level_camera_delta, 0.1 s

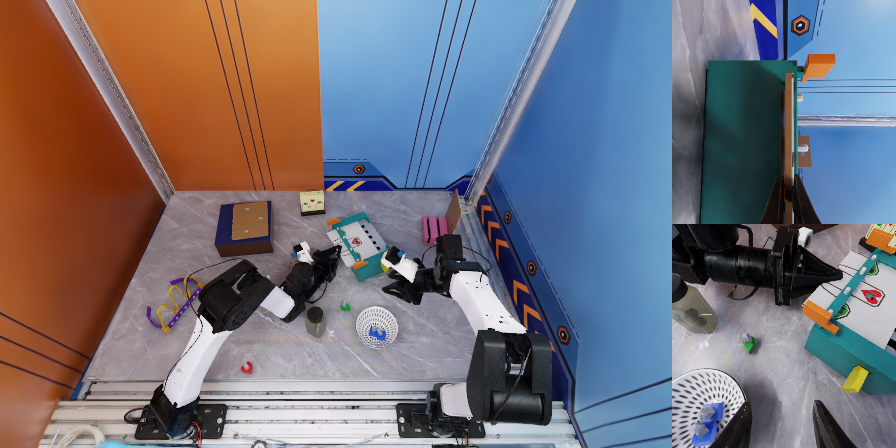R 146 747 434, -69 65 32, 42 -1 91, 43. L 6 804 585, 56 0 83, 0 -100 0, 5. Camera 879, 0 76 65, 100 0 0

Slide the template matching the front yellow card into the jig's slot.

R500500500500500500501 L507502503500500500495
